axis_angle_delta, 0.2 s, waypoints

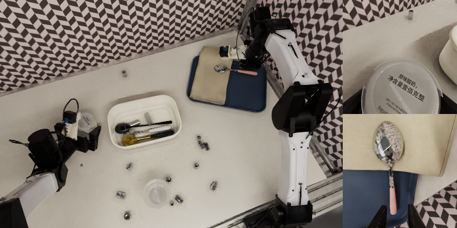R 527 -450 63, 21 -7 -97, 85 -47 22, 27. L 501 184 29, 69 -53 -49, -61 -80 1, 89. Camera 142 1 766, 37 -15 -92, -35 -94 1

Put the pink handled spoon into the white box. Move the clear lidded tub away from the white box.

right position: -0.1 0.0 -0.4; rotation: 0.86 0.46 -0.23 0.6; gripper: 2.7
